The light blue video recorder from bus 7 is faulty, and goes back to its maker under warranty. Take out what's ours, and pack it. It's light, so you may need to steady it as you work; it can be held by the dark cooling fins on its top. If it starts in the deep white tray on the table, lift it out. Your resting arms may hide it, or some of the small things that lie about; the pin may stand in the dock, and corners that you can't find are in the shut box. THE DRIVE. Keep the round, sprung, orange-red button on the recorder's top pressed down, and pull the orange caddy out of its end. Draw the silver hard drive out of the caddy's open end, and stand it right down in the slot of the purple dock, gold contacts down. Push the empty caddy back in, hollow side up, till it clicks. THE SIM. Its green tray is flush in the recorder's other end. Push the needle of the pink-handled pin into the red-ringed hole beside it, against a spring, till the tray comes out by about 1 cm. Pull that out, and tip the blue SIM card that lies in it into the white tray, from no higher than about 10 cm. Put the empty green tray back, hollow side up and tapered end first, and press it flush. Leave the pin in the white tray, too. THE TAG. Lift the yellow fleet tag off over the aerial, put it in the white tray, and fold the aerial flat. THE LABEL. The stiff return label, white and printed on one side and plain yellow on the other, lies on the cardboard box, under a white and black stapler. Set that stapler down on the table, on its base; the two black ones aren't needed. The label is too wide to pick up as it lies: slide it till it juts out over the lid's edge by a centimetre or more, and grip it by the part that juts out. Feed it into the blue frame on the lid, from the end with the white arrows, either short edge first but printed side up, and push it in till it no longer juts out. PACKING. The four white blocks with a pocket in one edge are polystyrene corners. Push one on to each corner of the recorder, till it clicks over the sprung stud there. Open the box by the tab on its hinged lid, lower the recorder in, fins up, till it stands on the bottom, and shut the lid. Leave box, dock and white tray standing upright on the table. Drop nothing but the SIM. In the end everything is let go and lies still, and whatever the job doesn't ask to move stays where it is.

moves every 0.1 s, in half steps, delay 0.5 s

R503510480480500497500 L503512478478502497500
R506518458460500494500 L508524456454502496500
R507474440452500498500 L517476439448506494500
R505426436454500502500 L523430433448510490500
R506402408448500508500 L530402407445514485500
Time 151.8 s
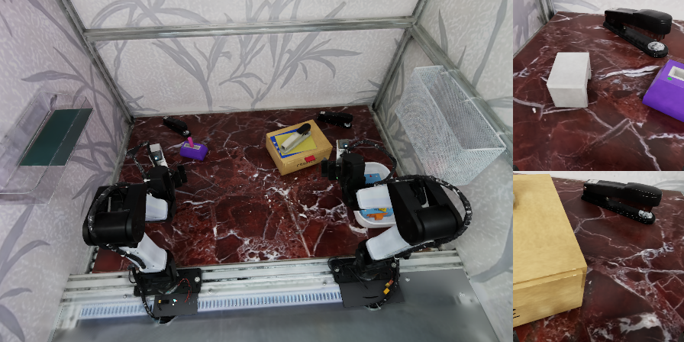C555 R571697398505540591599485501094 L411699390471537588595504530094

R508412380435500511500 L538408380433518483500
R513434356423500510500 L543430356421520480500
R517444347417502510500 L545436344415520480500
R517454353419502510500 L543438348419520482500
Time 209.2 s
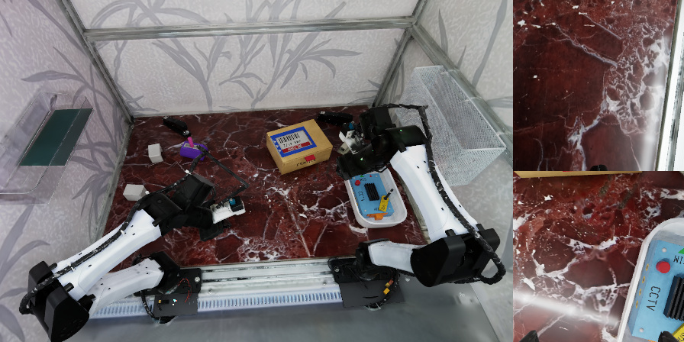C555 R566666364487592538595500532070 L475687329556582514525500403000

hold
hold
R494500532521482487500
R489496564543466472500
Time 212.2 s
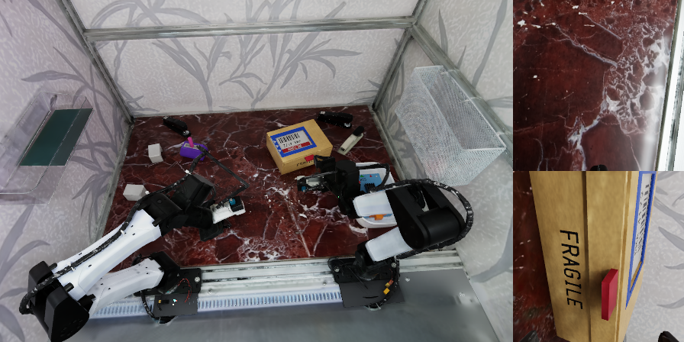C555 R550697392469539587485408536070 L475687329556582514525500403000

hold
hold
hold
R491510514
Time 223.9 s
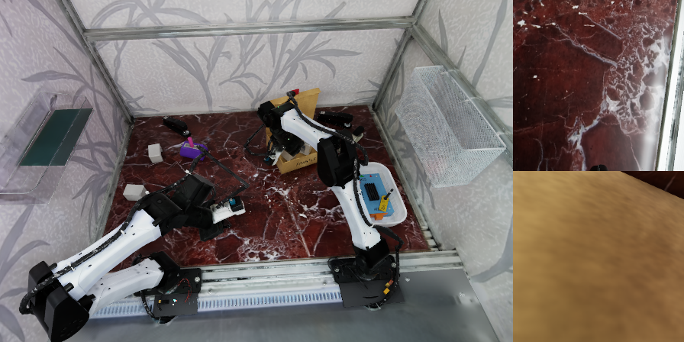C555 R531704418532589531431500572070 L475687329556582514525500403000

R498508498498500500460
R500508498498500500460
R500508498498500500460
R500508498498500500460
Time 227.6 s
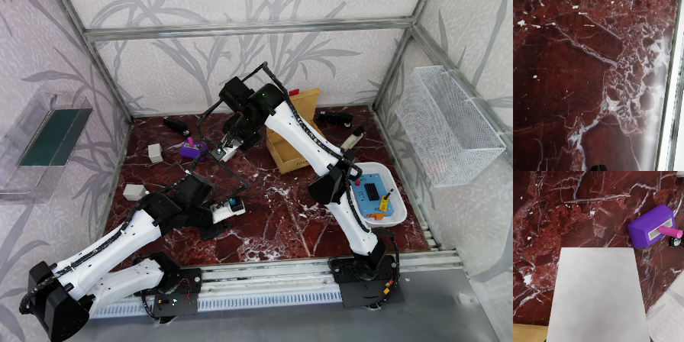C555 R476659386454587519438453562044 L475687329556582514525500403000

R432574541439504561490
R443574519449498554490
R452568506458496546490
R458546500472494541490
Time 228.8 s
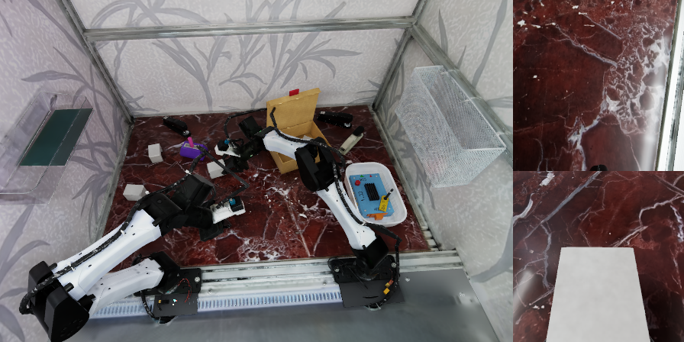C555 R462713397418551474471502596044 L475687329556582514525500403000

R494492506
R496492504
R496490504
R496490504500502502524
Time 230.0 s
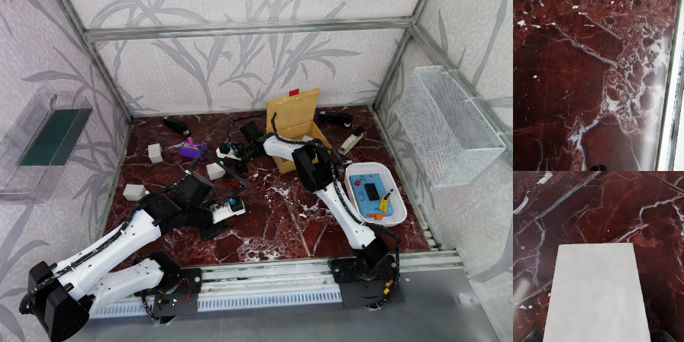C555 R461716398415546473471501596067 L475687329556582514525500403000

R540468508
R551458514
R561446519504498504500
R555440517504498506500
R543434512504498508500
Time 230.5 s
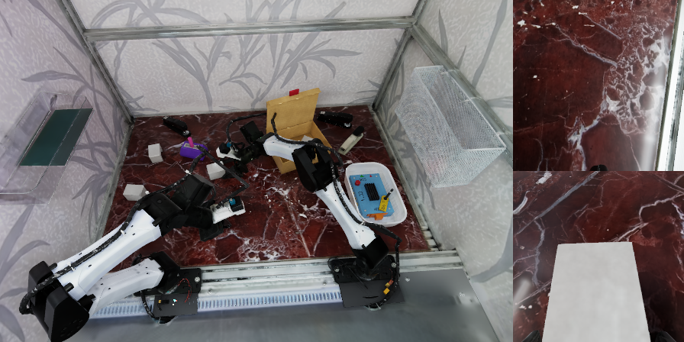C555 R461716398415546473471502596067 L475687329556582514525500403000

R522436501506494510500
R506440492506492510500
R501446488504492510500
R496446490504494510500
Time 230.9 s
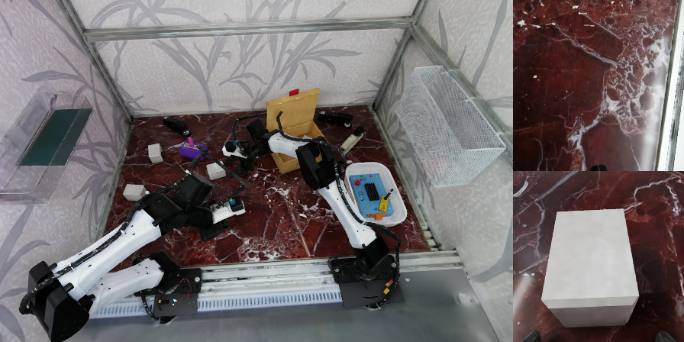C555 R469716402416548475473503596067 L475687329556582514525500403000

R496444492506494510500
R496444492506494510500
R496450492506494510500
R498466494504496508500
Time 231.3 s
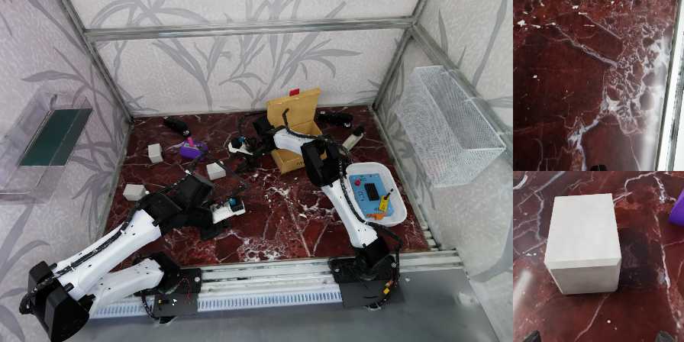C555 R472715403416549475473503596067 L475687329556582514525500403000

R500490494
R502510496
R500514500
R498508504
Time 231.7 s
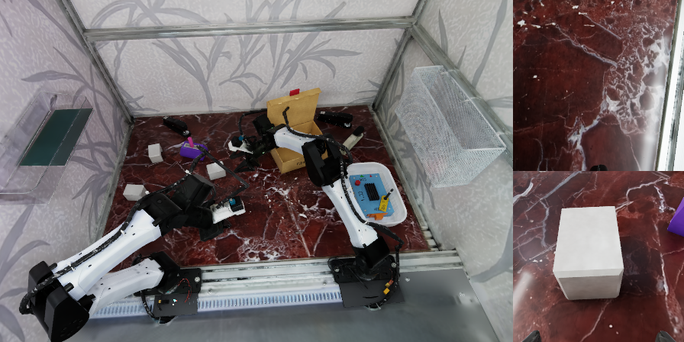C555 R472709403415547475471500596067 L475687329556582514525500403000

R498506504
R498506504
R498506504
R500508504
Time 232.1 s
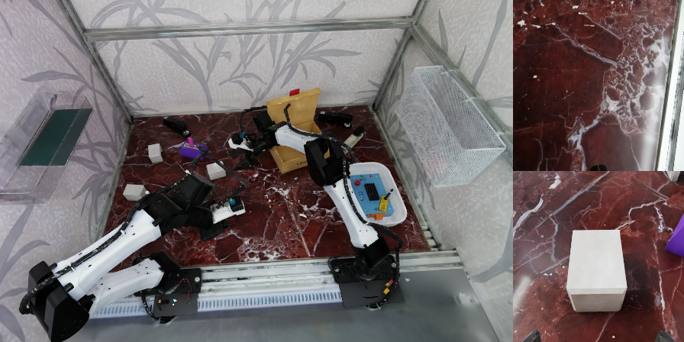C555 R472707401415545474470499595067 L475687329556582514525500403000

R500508502
R500508502
R500508502
R500508500
R500508500
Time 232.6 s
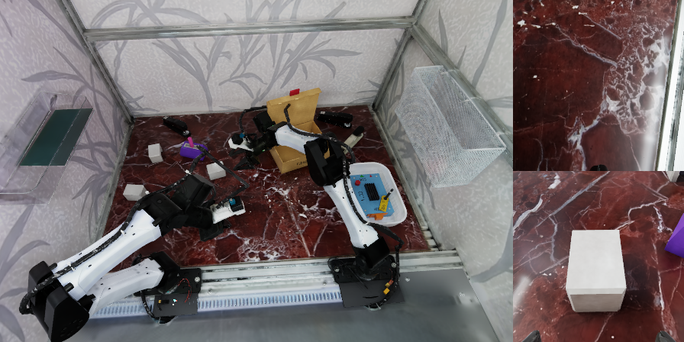C555 R472707402414545474470498595067 L475687329556582514525500403000

R500506500
R502508502
R502506502
R500506500
R500504500
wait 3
R489496487506496494500
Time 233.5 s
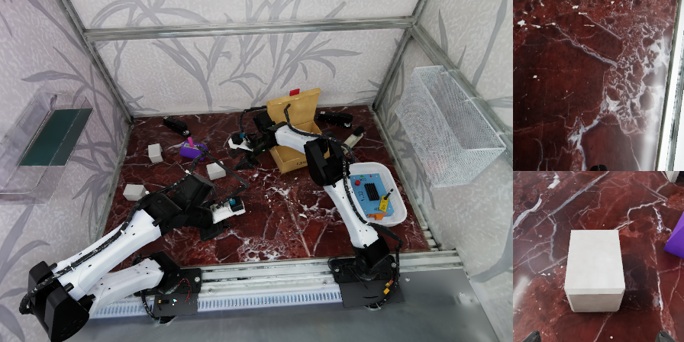C555 R472707402414545474470498595067 L475687329556582514525500403000

R479494473513492489500
R481494473513494487500
R481496471511494488500
R487492479510496490500
R493486488510496492500
R496480492510498494500
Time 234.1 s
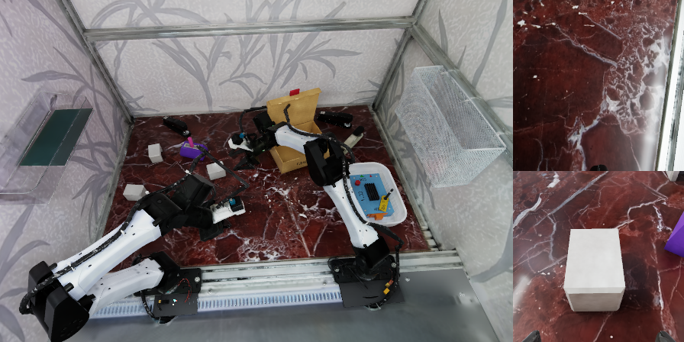C555 R471707402415546474470497595067 L475687329556582514525500403000

R492476490512496495500
R493480486512496493500
R493480486512496491500
R489472479517494489500
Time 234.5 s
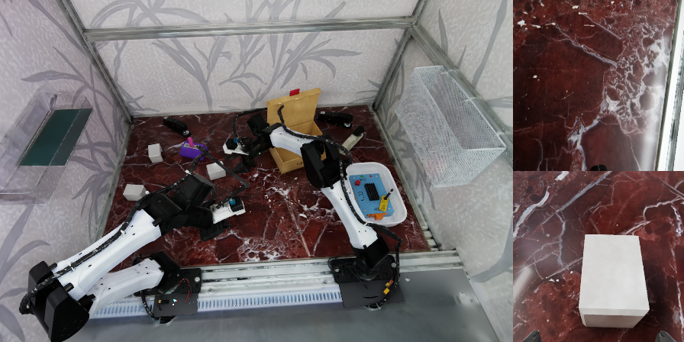C555 R469709398418551473467497594067 L475687329556582514525500403000

R485462475521494489500
R487460469523492483500
R490456467525492481500
R498452460530492465500
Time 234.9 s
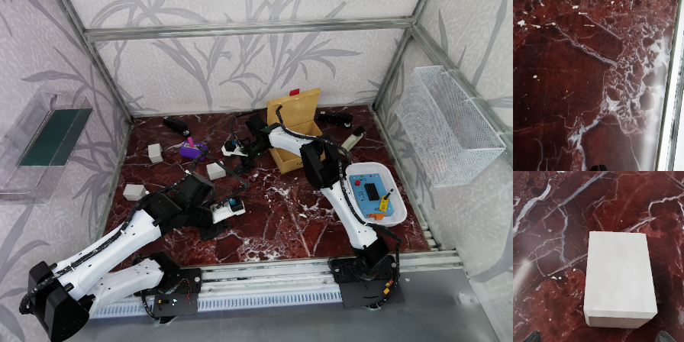C555 R468710396421554473465496594067 L475687329556582514525500403000

R506452454534494454500
R518408449541504442500
R533368445545514436500
R571344485539538442500
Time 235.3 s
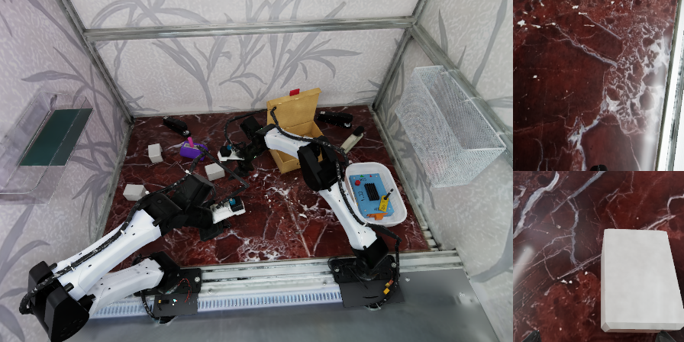C555 R466711392427562473461494592067 L475687329556582514525500403000

R607340529530562449500
R643374565516586457500
R662404588506602464500
R666430586495608472500
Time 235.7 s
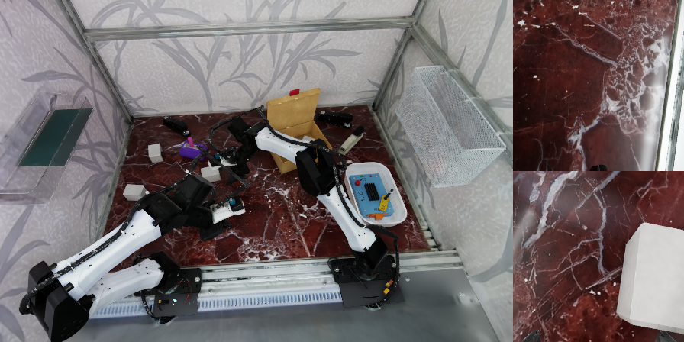C555 R465705384445582481456491589067 L475687329556582514525500403000

R658432580495610482500
R649430571494608492500
R643426563496608498500
R639428559498608504500
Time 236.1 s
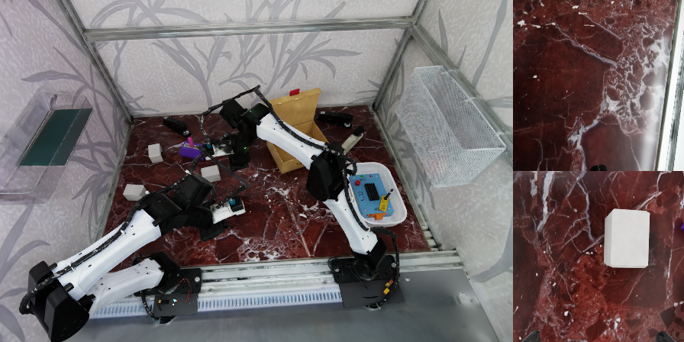C555 R477684389460592506483486597067 L475687329556582514525500403000

R636432555498608506500
R632438548498608510500
R628442546497608514500
R626448538497608516500
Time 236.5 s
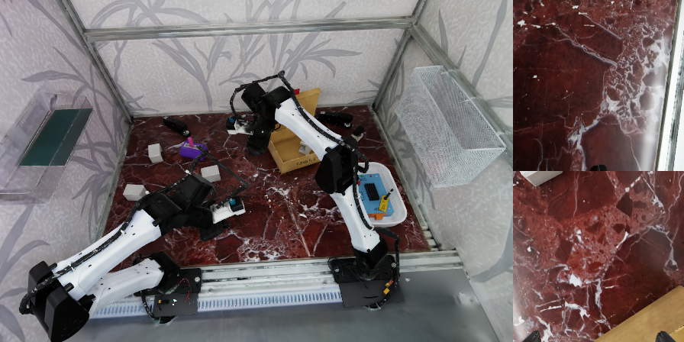C555 R499680402475595517533492594067 L475687329556582514525500403000

R623448534497608518500
R619450530499608520500
R613452525499606522500
R609460521497606522500
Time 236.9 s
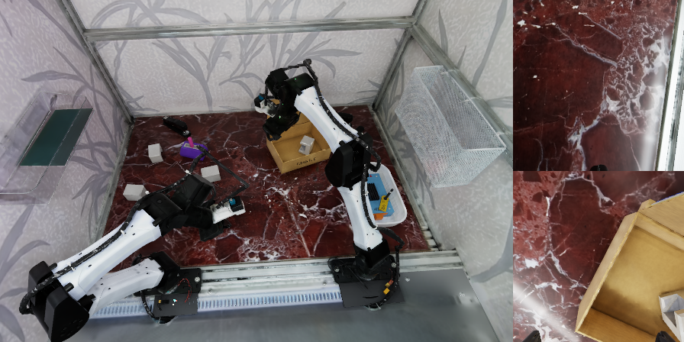C555 R518676412484596523577498564067 L475687329556582514525500403000

R605464519497606524500
R597468517497606526500
R591478514495604528500
R584486512493604530500
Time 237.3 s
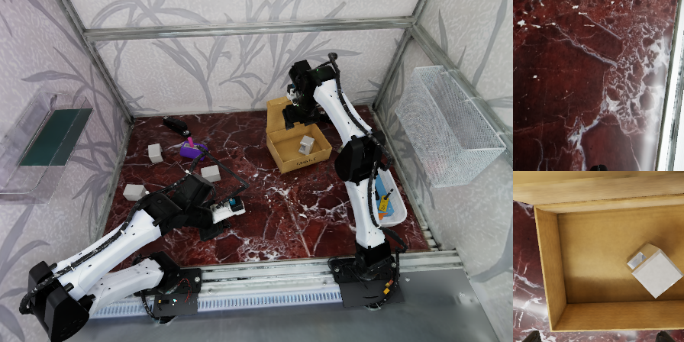C555 R536674418488596524598508517067 L475687329556582514525500403000

R576492510492602534500
R564502509490602536500
R556512509486600537500
R540518510484600541500
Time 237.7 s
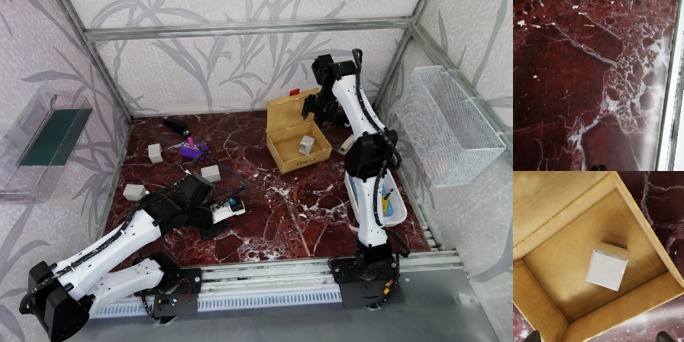C555 R552673422491596525592518465067 L475687329556582514525500403000

R527526511482598543500
R506544510474594547500
R488560507468588549500
R456570500464574546500
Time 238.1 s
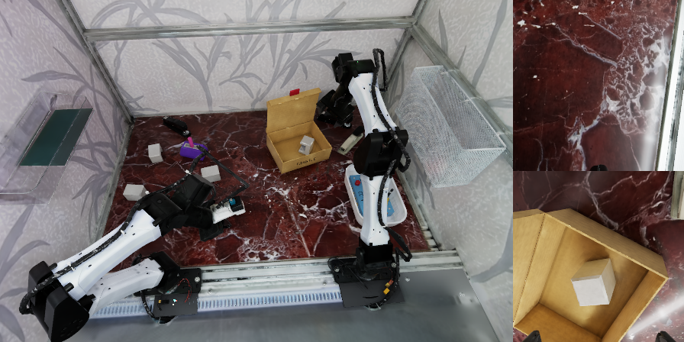C555 R563674424488596524559526424067 L475687329556582514525500403000

R434574491462562544500
R424564492468544537500
R420558494477530529500
R432554493483516517500
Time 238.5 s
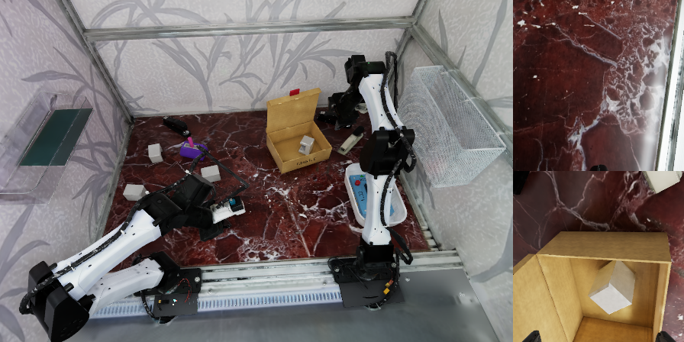C555 R566678426478595522512525404067 L475687329556582514525500403000

R451556486486510509500
R474538491492506504500
R490524494494504502500
R496508498
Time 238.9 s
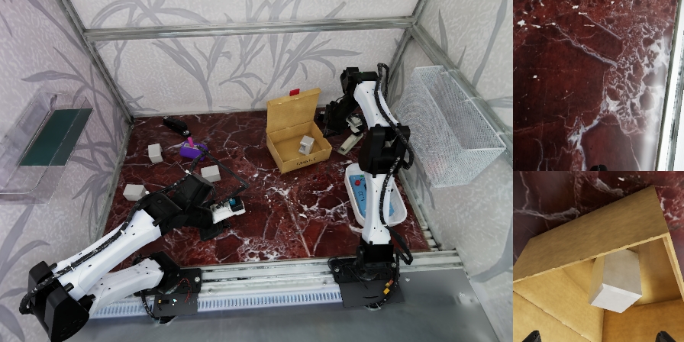C555 R557688425465593513484507402067 L475687329556582514525500403000

R498506496
R498506494
R498506494
R498506494
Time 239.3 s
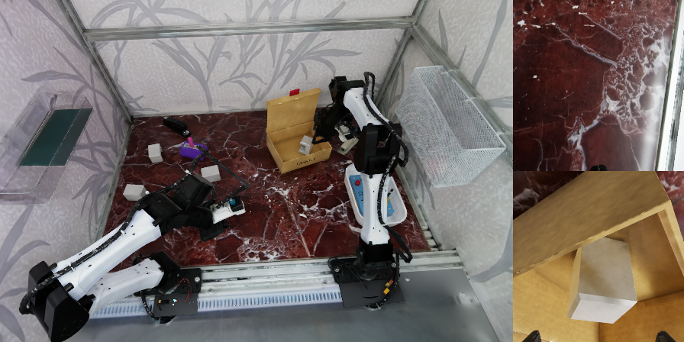C555 R551695423461592509480501402067 L475687329556582514525500403000

R500506494
R500506494
R500504496
hold
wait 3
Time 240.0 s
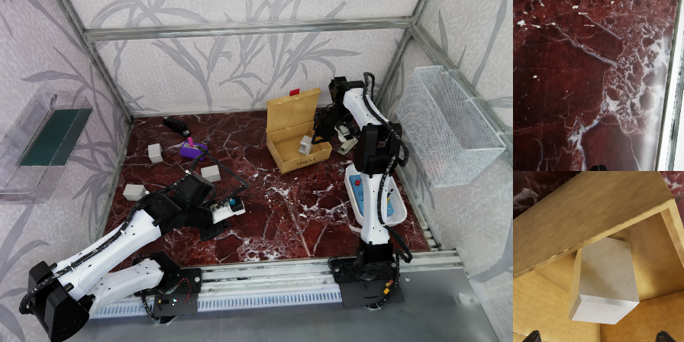C555 R551695423461592509479500402067 L475687329556582514525500403000

hold
R492518506502502498500
R483534513504506498500
R479544513504506498500
R479538515506504498500
R487528517508504498500
R491526516506504500500
R495520514
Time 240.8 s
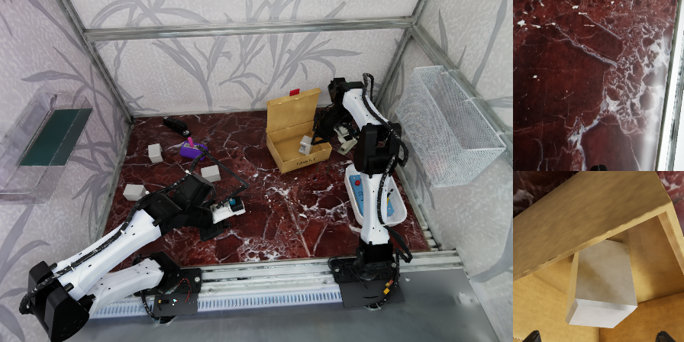C555 R550698423461592507479499402067 L475687329556582514525500403000

R496516510
R498510508
R498508506
R496502504
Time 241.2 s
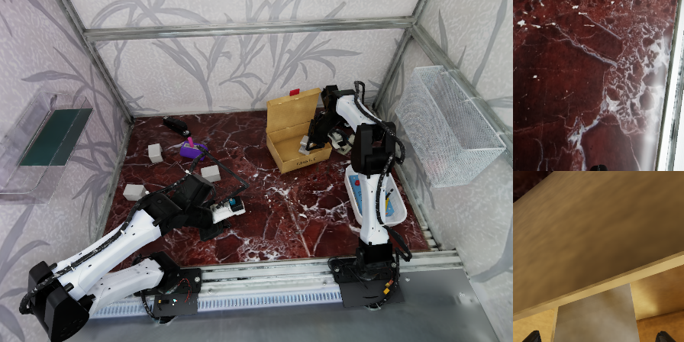C555 R547704423462592508478499402067 L475687329556582514525500403000

R496500504
R496500504
R496500504
R496500502
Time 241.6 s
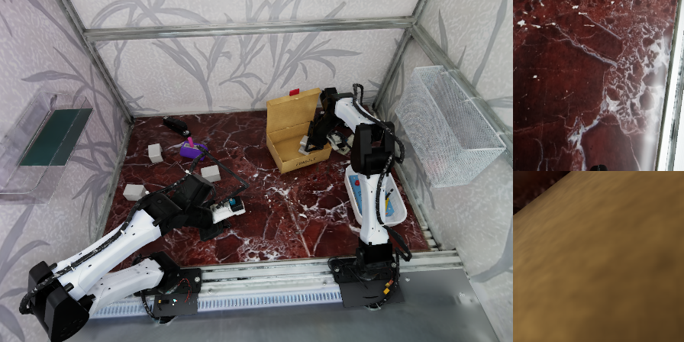C555 R547706423462592509477500403067 L475687329556582514525500403000

R496500502
hold
hold
R496500500500498500460
R496500500498498500460
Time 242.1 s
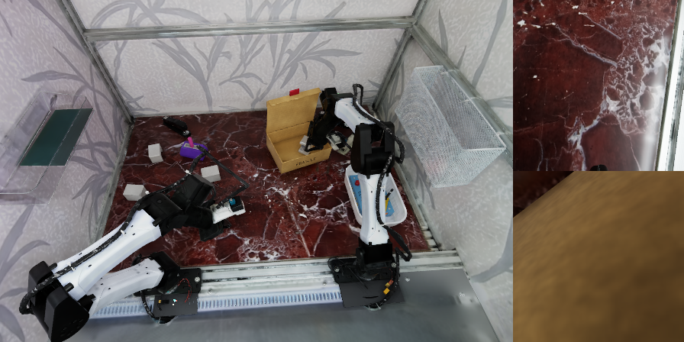C555 R547706424462592510477501403067 L475687329556582514525500403000

R496500500498498500460
R498500500498498500460
R498500500500498500460
hold
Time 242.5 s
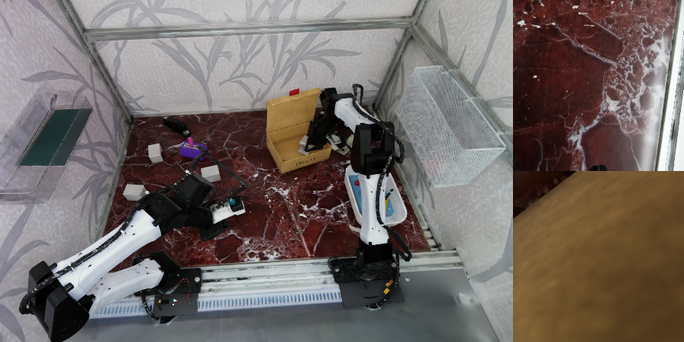C555 R547707424462592510477501403049 L475687329556582514525500403000

hold
hold
hold
R500478490496500500490
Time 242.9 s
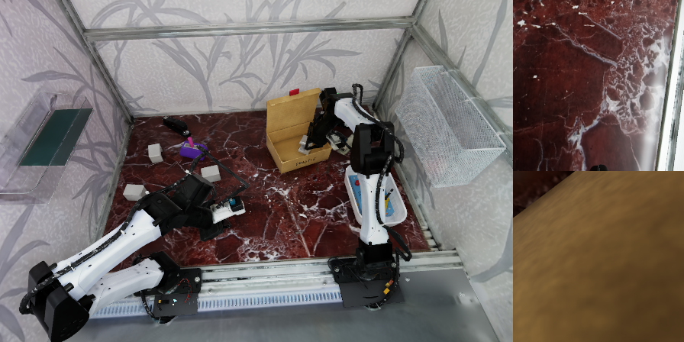C555 R547707424462592510477501403049 L475687329556582514525500403000

R503458482492500500490
R505430482494500500490
R509408486500500498490
R514398493510490492490
R516392495521482487490
R491414472523458473490
R468438448524438461490
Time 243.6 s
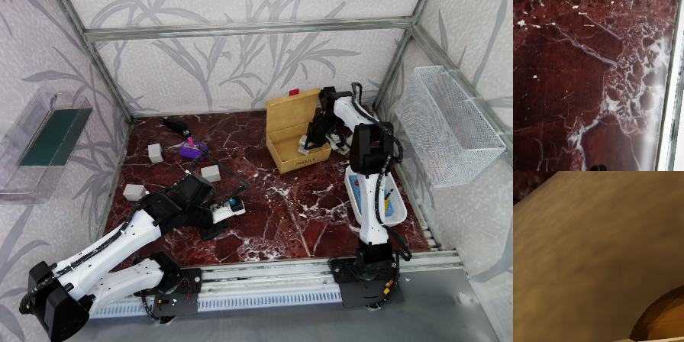C555 R545703423462592507478499402049 L475687329556582514525500403000

R449448430526422453490
R445444427530414451490
R461442430532414449490
R479444435535416448490
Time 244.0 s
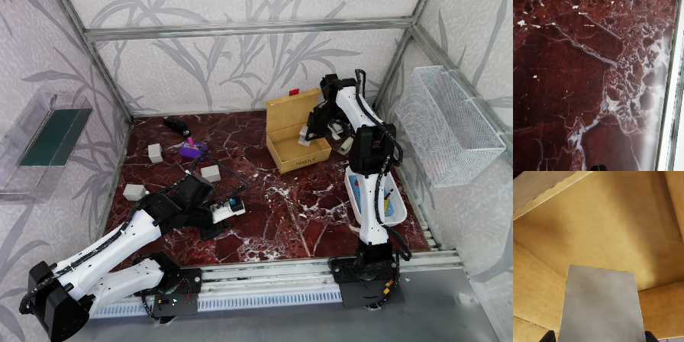C555 R544691423464593510486505401049 L475687329556582514525500403000

R489448441535418446490
R493448446535418444490
R494440456541420442490
R498436460543422440490
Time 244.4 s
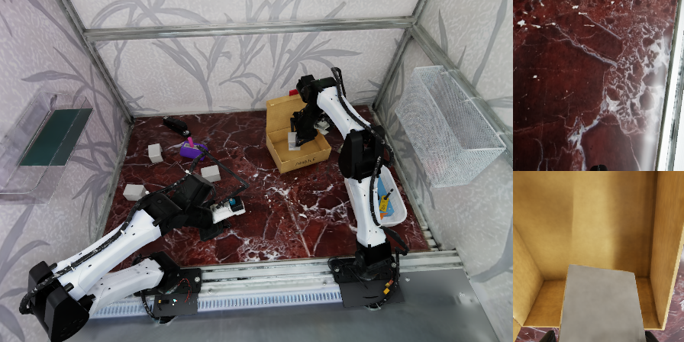C555 R528688411478597505532512406049 L475687329556582514525500403000

R499428474553430440490
R494418492563434443490
R481408513582452450490
R468400533598466461490
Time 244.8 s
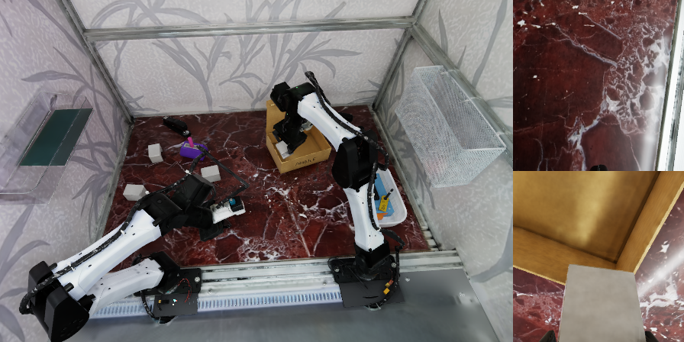C555 R520685399497599511573510432049 L475687329556582514525500403000

R457416556609490481490
R450430576616508500490
R450478590608516507490
R448514592598518511490
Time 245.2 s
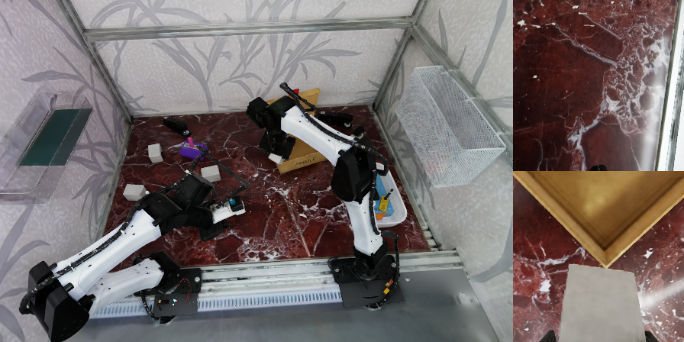C555 R513681389513594533595498468049 L475687329556582514525500403000

R444540575580512506490
R441564555564506499490
R452562534548502494490
R463548520540500496490
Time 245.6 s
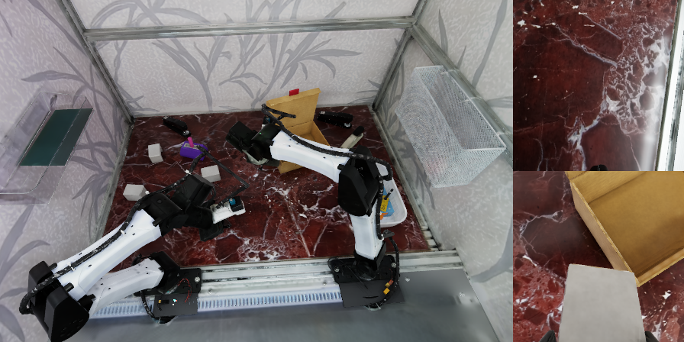C555 R503682392516571569598498480049 L475687329556582514525500403000

R485524521532504502490
R503512524528510505490
R513500525524512507490
R517498523522514507490
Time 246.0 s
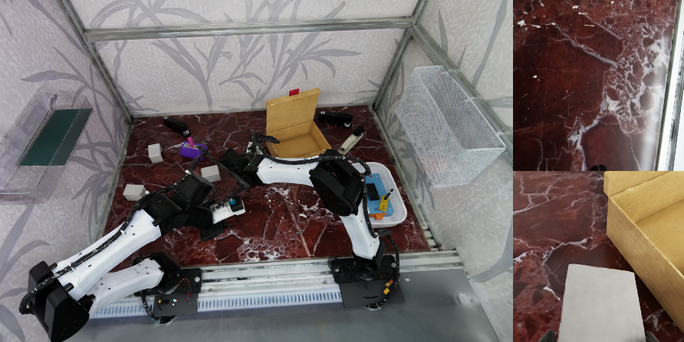C555 R493701397515553584599498484049 L475687329556582514525500403000

R521500519520514503490
R523510515514512501490
R525510513512510499490
R525508511508508498490
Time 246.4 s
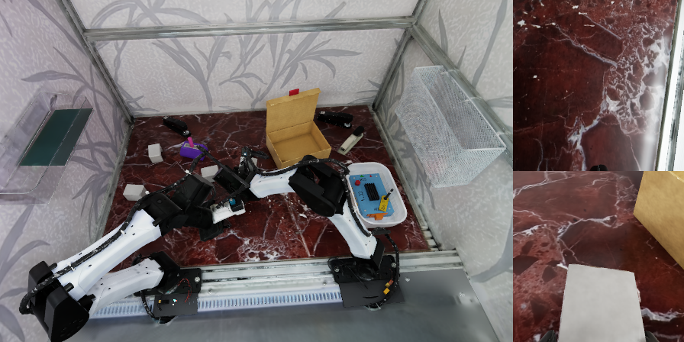C555 R489710397512547587599497487049 L475687329556582514525500403000

R526508509506508498490
R524508509504508498490
R524506509504508498522
R524506507504508498522
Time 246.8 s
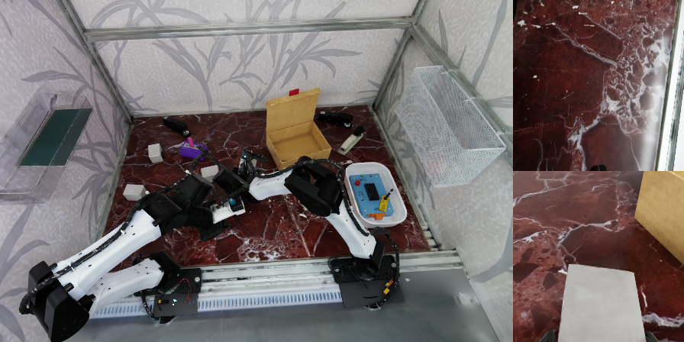C555 R489711398514543589599499485049 L475687329556582514525500403000

R522506505502506498520
R514492509504506502500
R507478512508506504500
R504476510508506506500
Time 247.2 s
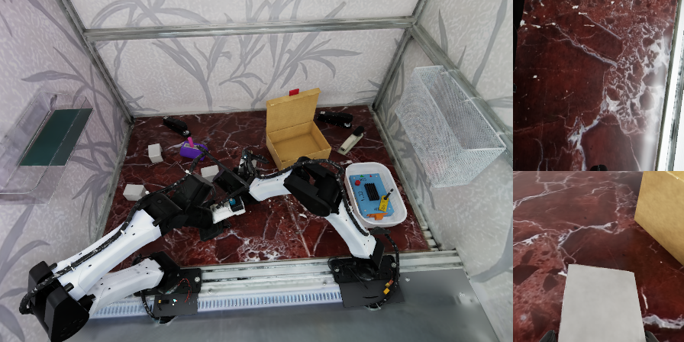C555 R489711398514542590599500485050 L475687329556582514525500403000

R506480504506506504500
R510484500504508502500
R505478478504506502500
R498470460
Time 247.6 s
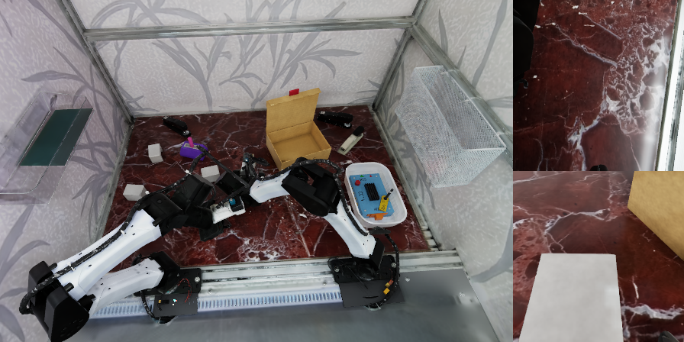C555 R492715398516543589599496484070 L475687329556582514525500403000

R493460446
R485452435502498500500
R481446441
R484446453504498502500
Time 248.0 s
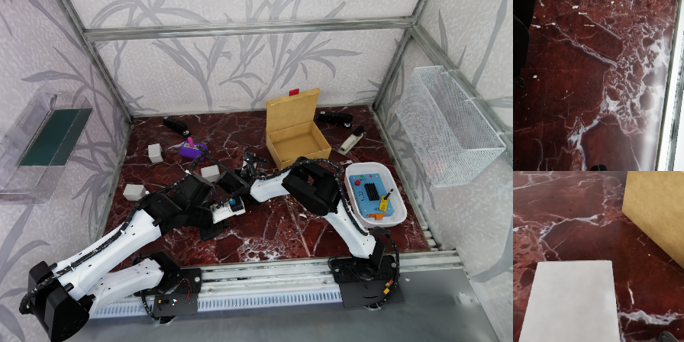C555 R493714398518542589598498481070 L475687329556582514525500403000

R493460472
R497466484
R498466492
R496466494
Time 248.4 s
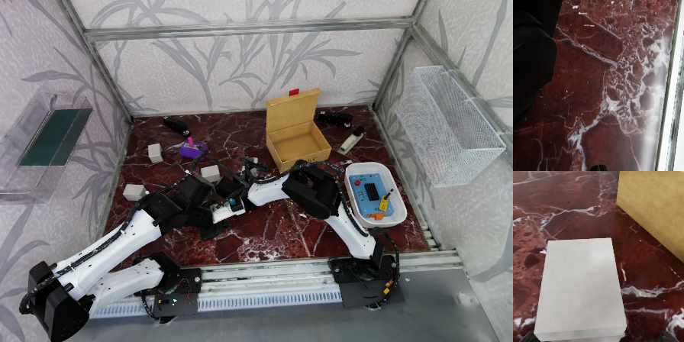C555 R490712390517541589598498482070 L475687329556582514525500403000

R494466494
R494466494
R492468496
R494478498
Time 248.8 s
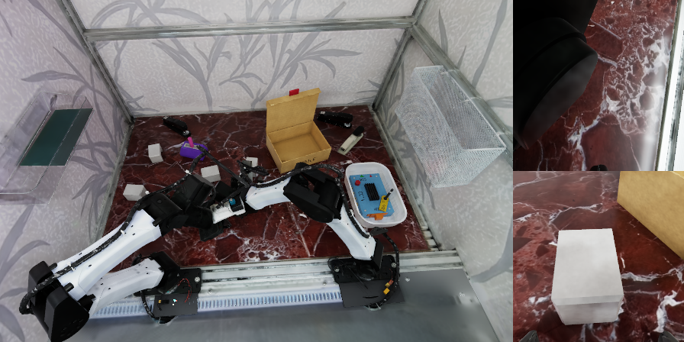C555 R490711387518541589598497482070 L475687329556582514525500403000

R496490500
hold
hold
hold
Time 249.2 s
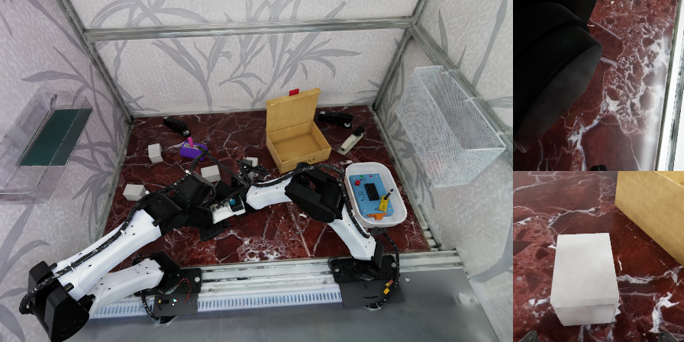C555 R490708387518541590598498482070 L475687329556582514525500403000

hold
R520498503479482483500 L510492504504504496500
R540492504460464466500 L520484509508506490500
R584476506444450453505 L516480551517496481514
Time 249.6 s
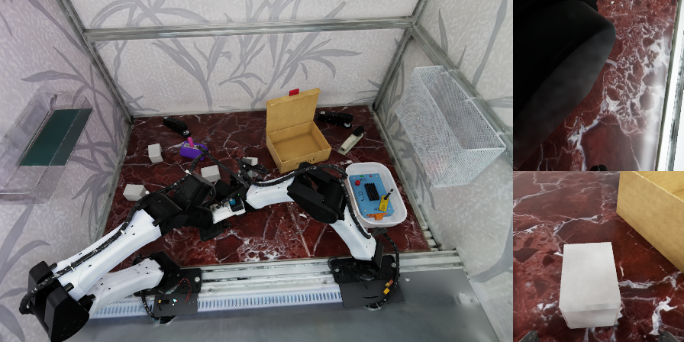C555 R490706387517540590598499482070 L475687329556582514525500403000

R617466516438444449505 L508478590523484471507
R638474509436436447506 L480488633528468467507
R640492495435428445500 L467496653530462465500
R637516475433420443505 L454494662536460466508
R636530462433414443500 L448484664542460464505
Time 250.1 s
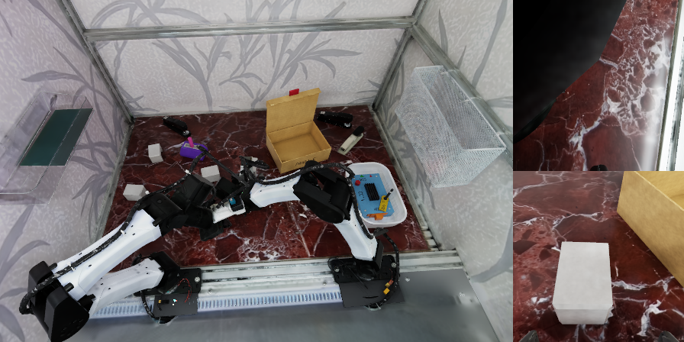C555 R495702387513548586599486492072 L476686330558580517525502403003

R635536450433410445505 L436474661546460466508
R633536442432408451500 L428462661552458466506
R631536432434404455505 L418456656552458468509
R630536424434402461500 L411456650554456469506
